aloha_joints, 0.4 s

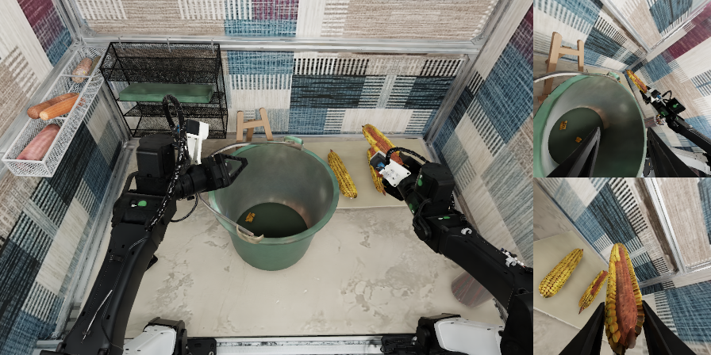R joints 9 69 41 15 7 -55, 407 -267 240, 97 1 -25, 21 -56 80, 47. L joints -8 62 66 -26 41 -31, 310 152 348, 60 -74 -30, -40 -60 69, 59. Camera -147 94 885, 62 -2 -79, -2 -100 1
[-0.136, 1.086, 1.152, -0.459, 0.709, -0.536, 0.63, 0.155, 1.208, 0.715, 0.262, 0.130, -0.957, 0.51]

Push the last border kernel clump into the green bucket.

[0.000, 1.066, 1.115, -0.402, 0.833, -0.024, 0.63, -0.110, 1.532, 0.657, 0.627, -0.039, -0.570, 0.04]
